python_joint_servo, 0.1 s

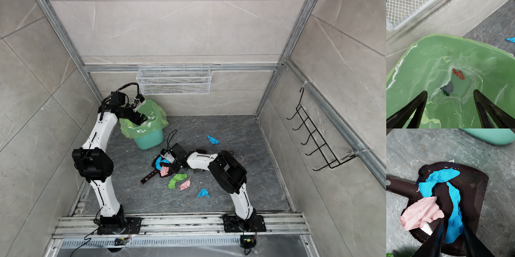R joints 48 118 73 -12 -6 -10, 318 71 25, 29 47 -83, 86 -51 1, 31. L joints 0 117 119 -53 18 34, 531 253 247, 59 -31 -74, -60 -79 -15, 86. Camera -121 -51 902, 64 -1 -77, -1 -100 0
right.servo_j([0.840, 2.061, 1.277, -0.212, -0.107, -0.171])
right.gripper.move(0.031)
left.servo_j([0.001, 2.039, 2.074, -0.922, 0.316, 0.586])
left.gripper.move(0.086)

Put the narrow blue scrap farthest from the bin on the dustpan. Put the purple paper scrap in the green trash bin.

right.servo_j([0.844, 2.070, 1.274, -0.220, -0.110, -0.180])
left.servo_j([0.005, 2.015, 2.060, -0.896, 0.300, 0.581])
